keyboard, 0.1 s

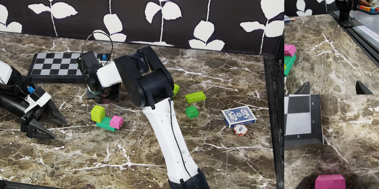R -120 921 1035, 7 74 67, 100 -1 -9, 59. L -248 863 810, 88 26 -40, -42 -2 -91, 62. Camera 937, 0 67 74, 100 0 0

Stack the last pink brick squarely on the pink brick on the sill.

R> x3
